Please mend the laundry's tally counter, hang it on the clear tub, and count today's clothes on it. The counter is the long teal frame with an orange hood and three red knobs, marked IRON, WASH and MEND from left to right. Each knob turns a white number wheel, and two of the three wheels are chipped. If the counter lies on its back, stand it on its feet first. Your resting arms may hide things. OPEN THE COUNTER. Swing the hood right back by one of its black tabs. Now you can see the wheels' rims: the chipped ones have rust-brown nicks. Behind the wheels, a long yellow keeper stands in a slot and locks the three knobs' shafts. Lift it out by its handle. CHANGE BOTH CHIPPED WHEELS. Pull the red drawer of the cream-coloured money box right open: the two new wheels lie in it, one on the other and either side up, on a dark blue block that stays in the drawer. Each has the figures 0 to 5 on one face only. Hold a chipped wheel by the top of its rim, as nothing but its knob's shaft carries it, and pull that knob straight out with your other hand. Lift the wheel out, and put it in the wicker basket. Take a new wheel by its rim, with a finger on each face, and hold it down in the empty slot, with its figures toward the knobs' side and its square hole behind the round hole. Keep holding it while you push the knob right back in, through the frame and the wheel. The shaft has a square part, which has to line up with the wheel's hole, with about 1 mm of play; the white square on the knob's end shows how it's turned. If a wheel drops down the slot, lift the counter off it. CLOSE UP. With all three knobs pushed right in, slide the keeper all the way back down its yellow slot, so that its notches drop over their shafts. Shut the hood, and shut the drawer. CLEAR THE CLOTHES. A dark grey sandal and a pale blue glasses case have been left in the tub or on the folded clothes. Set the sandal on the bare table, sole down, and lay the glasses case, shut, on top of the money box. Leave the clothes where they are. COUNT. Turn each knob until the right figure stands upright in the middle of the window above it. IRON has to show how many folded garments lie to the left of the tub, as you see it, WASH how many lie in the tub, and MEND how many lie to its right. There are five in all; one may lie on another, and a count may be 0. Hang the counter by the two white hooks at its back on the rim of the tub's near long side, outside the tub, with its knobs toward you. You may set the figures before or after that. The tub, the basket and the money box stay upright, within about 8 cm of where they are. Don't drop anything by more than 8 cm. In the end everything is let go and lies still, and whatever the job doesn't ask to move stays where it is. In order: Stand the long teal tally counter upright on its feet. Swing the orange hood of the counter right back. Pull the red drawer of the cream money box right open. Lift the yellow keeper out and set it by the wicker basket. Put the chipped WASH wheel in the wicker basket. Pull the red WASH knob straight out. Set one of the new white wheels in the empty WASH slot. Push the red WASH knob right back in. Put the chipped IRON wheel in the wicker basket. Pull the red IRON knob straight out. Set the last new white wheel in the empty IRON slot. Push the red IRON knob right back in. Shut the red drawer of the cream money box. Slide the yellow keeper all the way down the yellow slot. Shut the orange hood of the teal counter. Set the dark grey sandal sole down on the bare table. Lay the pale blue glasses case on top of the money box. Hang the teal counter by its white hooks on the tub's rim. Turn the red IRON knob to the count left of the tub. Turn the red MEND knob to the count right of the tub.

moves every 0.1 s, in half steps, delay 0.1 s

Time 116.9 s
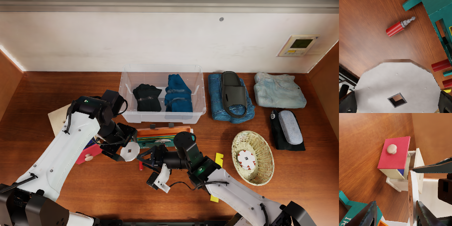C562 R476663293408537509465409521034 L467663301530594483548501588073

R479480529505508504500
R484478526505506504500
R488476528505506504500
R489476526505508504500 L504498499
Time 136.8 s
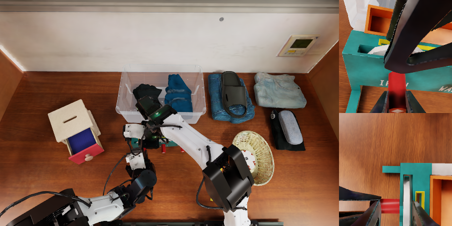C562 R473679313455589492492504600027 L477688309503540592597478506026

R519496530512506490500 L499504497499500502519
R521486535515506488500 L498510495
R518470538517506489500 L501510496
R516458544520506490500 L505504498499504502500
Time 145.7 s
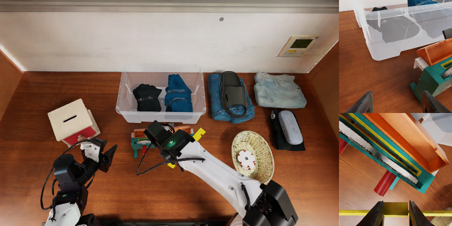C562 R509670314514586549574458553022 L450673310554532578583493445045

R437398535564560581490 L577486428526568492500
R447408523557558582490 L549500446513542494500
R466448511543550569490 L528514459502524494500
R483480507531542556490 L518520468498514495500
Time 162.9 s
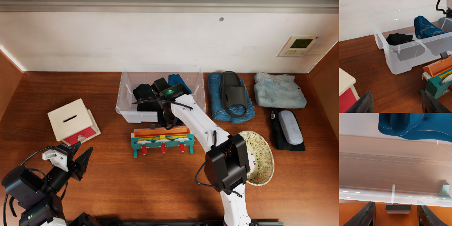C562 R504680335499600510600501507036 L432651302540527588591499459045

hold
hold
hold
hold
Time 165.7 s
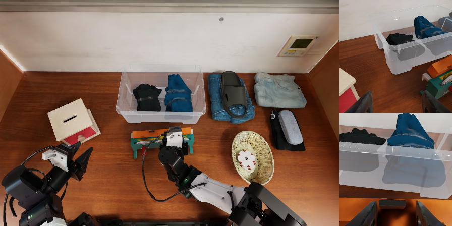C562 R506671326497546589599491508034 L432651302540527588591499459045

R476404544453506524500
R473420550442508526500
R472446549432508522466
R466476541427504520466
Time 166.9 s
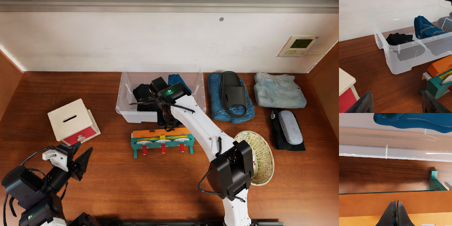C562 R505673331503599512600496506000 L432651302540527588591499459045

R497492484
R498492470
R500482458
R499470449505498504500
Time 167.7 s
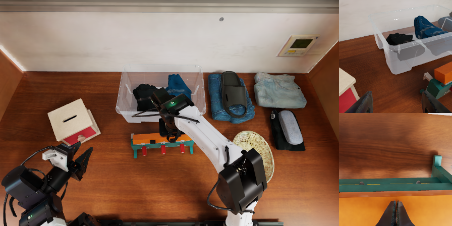C562 R507674322502599513600497507000 L432651302540527588591499459045

R492510457
R490518456497502501500
R490518462
R488518462491500501500
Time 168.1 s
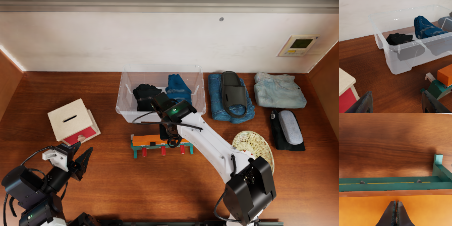C562 R507673320501598519600498506000 L432651302540527588591499459045

R489518464489498500500
R489518466489498500500
R489518464487498500500
R489518466487498500500
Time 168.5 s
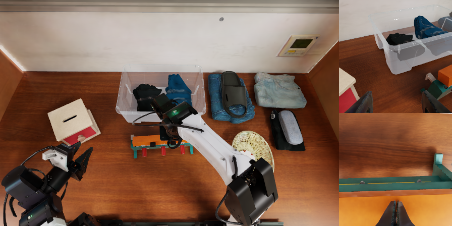C562 R507673320501598519600498505000 L432651302540527588591499459045

R489518466487498500500
R489518466487498500500
R489518466487498500500
R489518466487498500500
R489518466487498500500
R489518466487498500500
R489518466487498500500
R486512467489498500500
R486508467489498500500
R486502467489496500500
R486496469489496500500
R486486461487496500500
R489476460487496502500
R482482449508494503500
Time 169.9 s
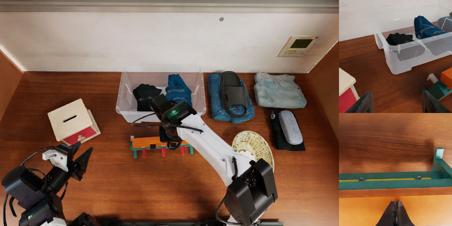C562 R507672316502599514600497507000 L432651302540527588591499459045

R477488441528494506500
R470496430554494504500
R466506430571496504500
R468506446582502504500
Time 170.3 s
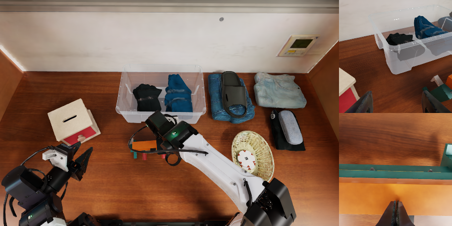C562 R501672308495592540599500513000 L432651302540527588591499459045

R480506461586510503500
R495470496586520508500
R506444513579526510500
R514440520557524508500
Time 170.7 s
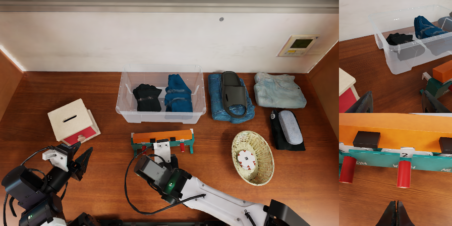C562 R494676302490570571599500514000 L432651302540527588591499459045

R520450516535518504500
R517458511522514504500
R508460507515508505500
R503464503512506507500
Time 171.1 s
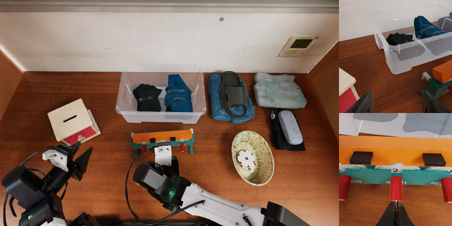C562 R496674303495562578600496509000 L432651302540527588591499459045

R499466502512506509500
R499474502510504508500
R499484502505502504500
R500494500
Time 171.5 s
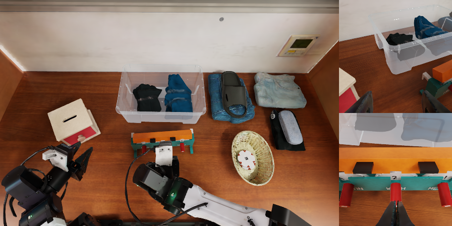C562 R497670304495558582600499506000 L432651302540527588591499459045

hold
hold
hold
R500524500
R502548501499502497500
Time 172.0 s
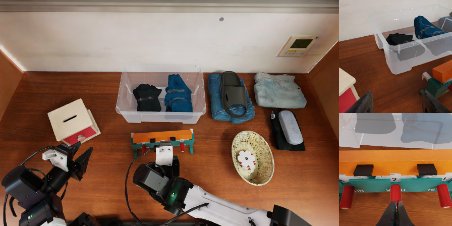C562 R496670304495557582600500506000 L432651302540527588591499459045

R476562519491500495500
R448570537482500491500
R436556543476498496540
R432534541476498502540
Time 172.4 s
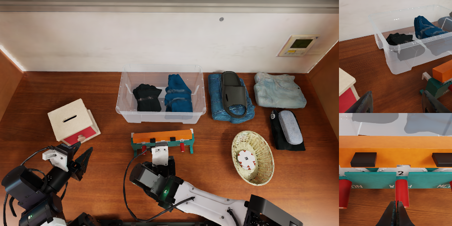C562 R491679307498562579600496506016 L432651302540527588591499459045

R457520525482498504540
R474516514488498504535
R488514515492500504526
R492514523493500502508
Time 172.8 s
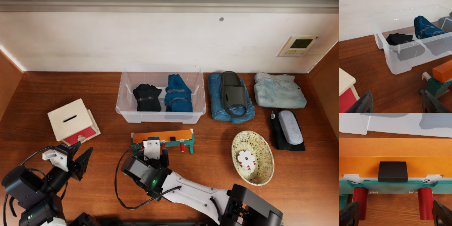C562 R487681309496566575600497507073 L432651302540527588591499459045

R492516527
R487514529
R485512531
R485512531
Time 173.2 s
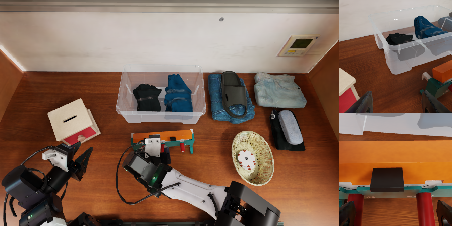C562 R487682312498567574600498505073 L432651302540527588591499459045

R485512531
R485512531
R485510524
R487508519
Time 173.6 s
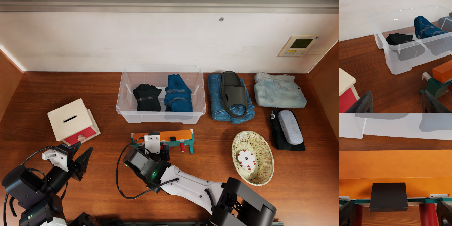C562 R487683315498567574600497505073 L432651302540527588591499459045

R486506514
R486506514
R490506505
R494502498
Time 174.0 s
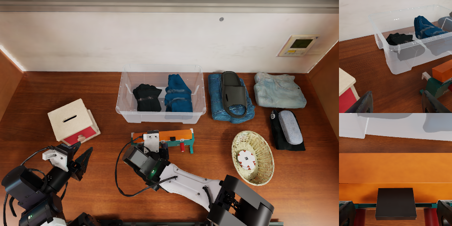C562 R485684315496568573600497507073 L432651302540527588591499459045

R498494489501498503500
R497490480
R503486469
R507482458501502503500
R538484465502504501500
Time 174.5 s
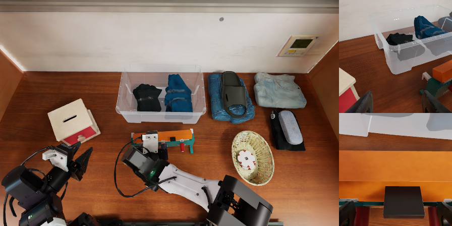C562 R485683313496568573600498508073 L432651302540527588591499459045

R564490476502506501500
R597496490501508498500
R610496501503506499500
R597496501503500499500
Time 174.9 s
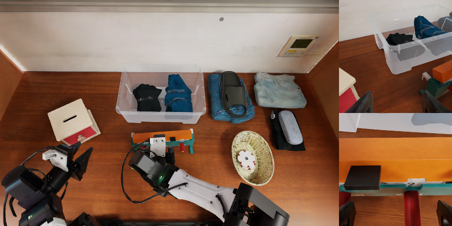C562 R496682312498568574600499504073 L432651302540527588591499459045

R575500497499494497500
R542506490497492497500
R522508487497492497500
R509510493497494497500
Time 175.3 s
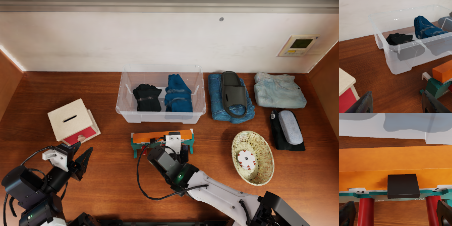C562 R504681313497567574600499505073 L432651302540527588591499459045

R511510500
R511510506
R509514510
R507518509
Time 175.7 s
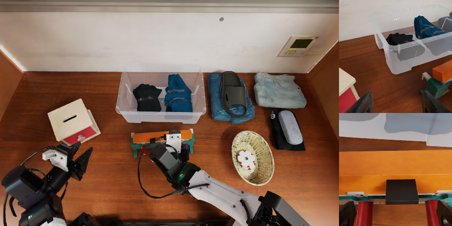C562 R505681315496567575600500506073 L432651302540527588591499459045

R505518510
R500514511
R497510514
R494504511
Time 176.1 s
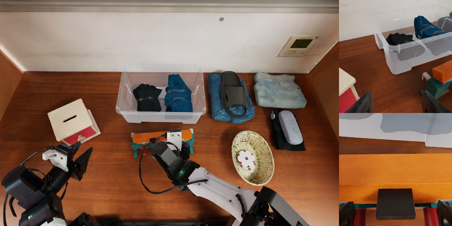C562 R505684317497568573600498507073 L432651302540527588591499459045

R497498509
R498494506
R498494506
R497494501
R497494497503500503500
R497490486
R498486476
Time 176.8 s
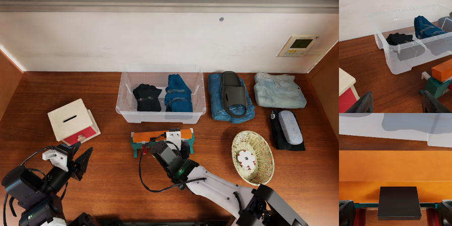C562 R505684317496568573600498507073 L432651302540527588591499459045

R501480467503498503500
R502476458
R504466453503500503500
R504464446503502503500
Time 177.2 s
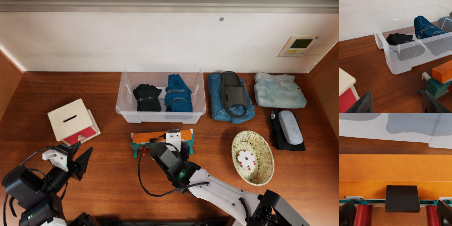C562 R504680313494567574600499509073 L432651302540527588591499459045

R510434465505506504500
R512408485505510504500
R505402515495510507500
R497412533487510508500
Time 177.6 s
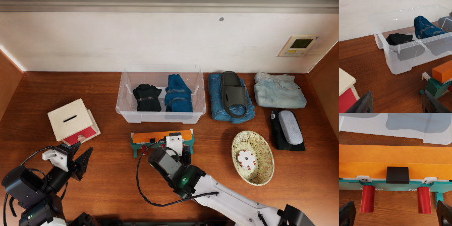C562 R505670310496569572600497508073 L432651302540527588591499459045

R496456545460508505460
R492498552440504502460
R484530543423498502460
R478538530418492504466
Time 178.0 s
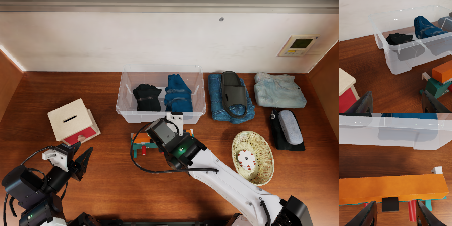C562 R507665320505587550600494501023 L432651302540527588591499459045

R476532508427488508477
R478526490437488509500
R480514480461490509500
R483506483480492510500
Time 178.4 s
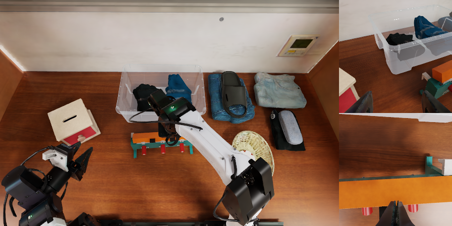C562 R506669322503598517600496505000 L432651302540527588591499459045

R490510475489494507500
R498520470491496501500
R503528461492498499500
R505532457492498499500
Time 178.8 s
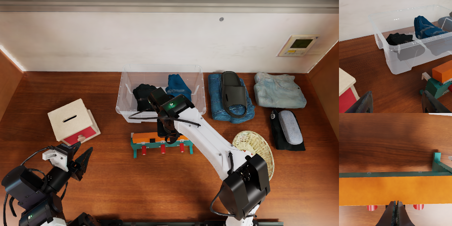C562 R505672321502599514600497506000 L432651302540527588591499459045

R503524461
R498518463499500502500
R499514468
R499512472
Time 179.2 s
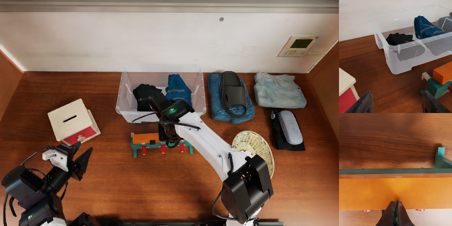C562 R506675318501599514600498507000 L432651302540527588591499459045

R500506477
R499504478
R500504477
R500504477
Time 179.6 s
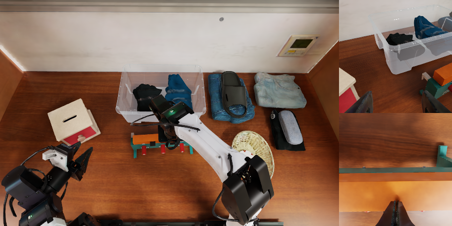C562 R506676318501599513600498507000 L432651302540527588591499459045

R500500481
R501500485
R501500492
R501498496
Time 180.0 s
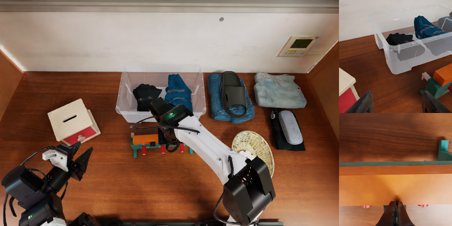C562 R506676316501599513600498507000 L432651302540527588591499459045

hold
hold
R500504494
R502510490
R501510492
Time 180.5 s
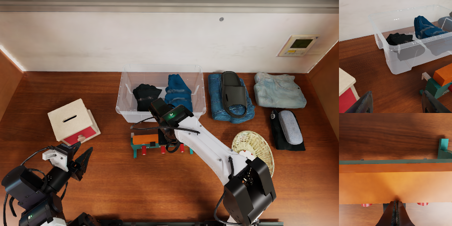C562 R506676315501599513600498507000 L432651302540527588591499459045

R499508497
R495502507503500503500
R493500508
R491478512505498504500
